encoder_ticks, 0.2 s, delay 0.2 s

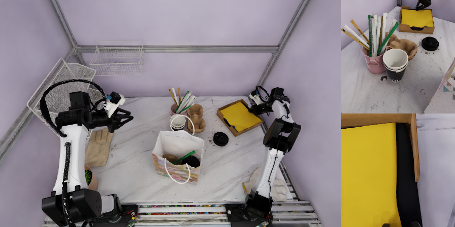R joints -25 147 134 -53 -25 -41, 567 -480 58, 51 23 -83, 38 -93 -2, 16. L joints 13 77 87 -68 61 54, 303 223 341, 45 -79 -41, -87 -50 2, 22. Camera -119 58 876, 63 -1 -78, -1 -100 0
1760,3723,3577,1448,1763,1586,16,2192,2924,3032,1279,2738,2657,22

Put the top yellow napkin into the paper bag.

1763,3728,3546,1488,1757,1587,15,2192,2924,3032,1279,2738,2657,22
